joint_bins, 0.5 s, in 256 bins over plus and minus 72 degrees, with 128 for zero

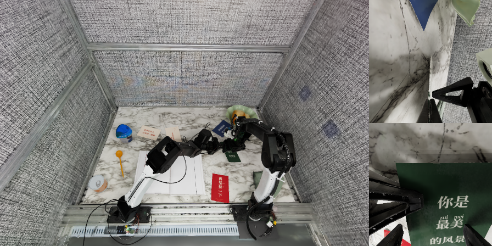R joints 2 111 77 -61 -18 -12, 329 -243 40, -8 31 -95, 21 -93 -32, 72. L joints -47 140 89 24 27 -77, 363 -208 36, 20 -89 -40, 8 -39 92, 1. Camera -141 52 868, 64 -2 -77, -2 -100 2

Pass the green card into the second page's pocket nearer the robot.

117 119 136 110 121 123 213 129 119 125 121 129 128 0
